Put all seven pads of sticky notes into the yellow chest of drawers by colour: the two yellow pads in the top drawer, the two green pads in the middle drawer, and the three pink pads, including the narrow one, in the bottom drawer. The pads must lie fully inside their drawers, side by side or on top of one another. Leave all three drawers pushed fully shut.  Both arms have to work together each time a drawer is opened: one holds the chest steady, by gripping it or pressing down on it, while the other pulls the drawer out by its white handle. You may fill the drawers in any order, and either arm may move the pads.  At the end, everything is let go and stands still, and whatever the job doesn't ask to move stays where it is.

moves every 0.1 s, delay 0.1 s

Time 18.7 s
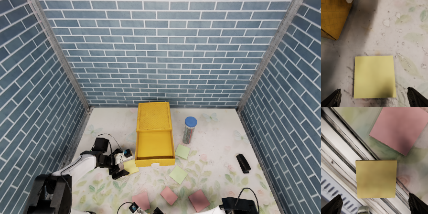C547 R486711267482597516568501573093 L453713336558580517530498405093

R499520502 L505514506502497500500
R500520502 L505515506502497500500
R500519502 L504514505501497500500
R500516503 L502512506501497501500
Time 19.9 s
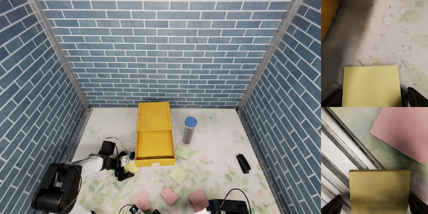C547 R485721267481597516568501574093 L458722337560579516530497405093

R504506503 L497503502501497502500
R504505503 L497503502501498502500
R504504502 L496503501
R505504502 L497502501
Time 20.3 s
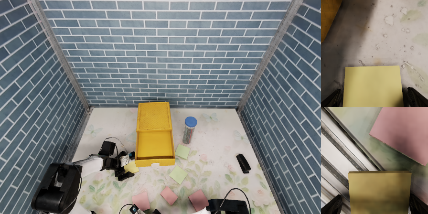C547 R485721267480597515568502573093 L458722337559579517531498405093

R505503502 L498501500
R505503502
R505503502
R504503502
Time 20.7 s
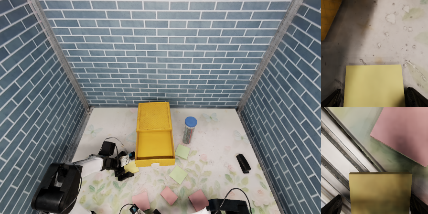C547 R484721267479597515568503573093 L457723337558579518531498405093

R504503501
R504503501
R505503501
R505503502
R504503502501500497472 L499500500500500500471
R505503501501500497472 L500500500500500500471
R505503500500500497484 L500500500500500500484
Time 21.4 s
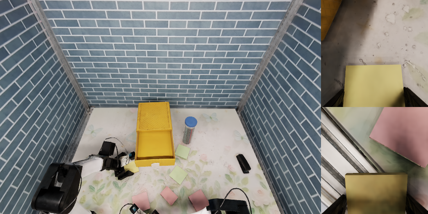C547 R484721268479596516568503573077 L457723337558579518532498405078

R505503499499500497492 L500500500500500500491
R505503499499500497492 L500500501500500500491
R505503499499500497492 L500500500500500500491
R507494500500500496490 L494489495499501501490
R509485502500500495490 L488478491497501501490
R509471502500500496490 L483466492499501500490
